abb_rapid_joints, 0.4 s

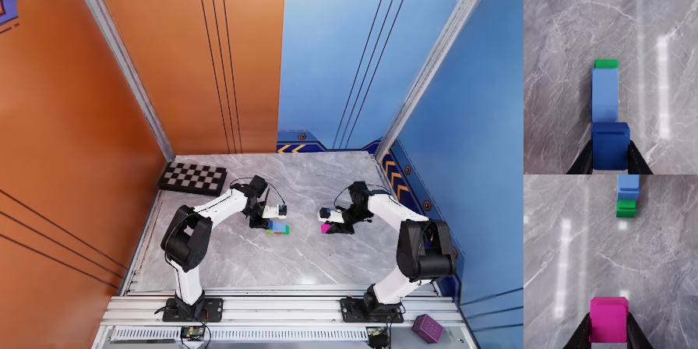R joints 3 96 60 -55 -35 -89, 275 -197 80, -2 57 -82, 100 1 -1, 31. L joints -32 107 76 -47 22 57, 296 49 76, -2 -42 -91, -100 2 1, 31. Camera -121 59 900, 64 1 -77, 1 -100 -1
T_ROB_R: MoveAbsJ [2.9,95.6,59.9,-54.9,-35.0,-88.8], vmax, fine, tool0;
T_ROB_R: g_MoveTo 31.0;
T_ROB_L: MoveAbsJ [-31.8,106.6,76.1,-47.0,21.9,57.3], vmax, fine, tool0;
T_ROB_L: g_MoveTo 30.6;

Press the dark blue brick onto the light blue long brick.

T_ROB_R: g_MoveTo 19.4;
T_ROB_L: MoveAbsJ [-33.0,108.1,77.5,-45.6,23.0,55.0], vmax, fine, tool0;
T_ROB_L: g_MoveTo 18.7;
